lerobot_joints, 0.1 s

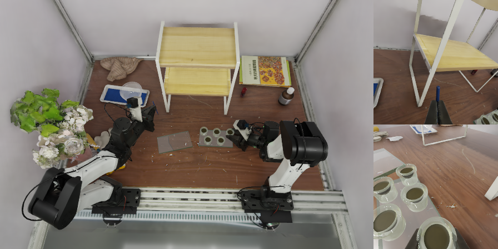R joints -2 103 15 51 -56 -31, 284 -179 26, 46 81 -36, 87 -50 -1, 34. L joints -23 64 17 39 4 -16, 322 155 177, 87 -46 -16, -41 -87 28, 2. Camera -146 -8 949, 46 3 -89, 2 -100 -2
{"right_j1.pos": -1.9, "right_j2.pos": 102.7, "right_j3.pos": 15.1, "right_j4.pos": 50.5, "right_j5.pos": -56.0, "right_j6.pos": -31.4, "right_grip.pos": 36, "left_j1.pos": -23.3, "left_j2.pos": 64.4, "left_j3.pos": 16.7, "left_j4.pos": 38.8, "left_j5.pos": 4.2, "left_j6.pos": -15.7, "left_grip.pos": 2}

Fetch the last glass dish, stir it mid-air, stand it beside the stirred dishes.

{"right_j1.pos": -1.6, "right_j2.pos": 103.8, "right_j3.pos": 15.0, "right_j4.pos": 52.0, "right_j5.pos": -56.8, "right_j6.pos": -31.2, "right_grip.pos": 25, "left_j1.pos": -16.8, "left_j2.pos": 63.2, "left_j3.pos": 14.5, "left_j4.pos": 35.3, "left_j5.pos": 5.8, "left_j6.pos": -16.6, "left_grip.pos": 0}
